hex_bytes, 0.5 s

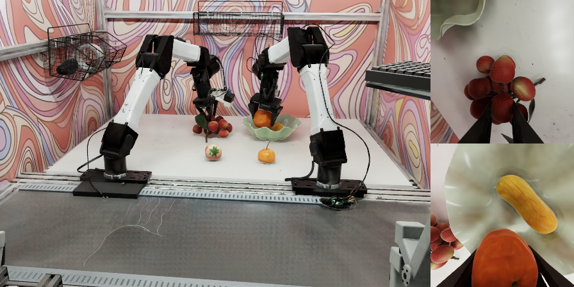R 178 425 1482, -7 97 23, 88 17 -43, 69. L -19 425 1525, 22 97 8, -42 17 -89, 27. Camera 503, 0 33 94, 100 0 0

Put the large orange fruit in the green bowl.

7DE8258B37EF800804B2480580180E800800800FFF
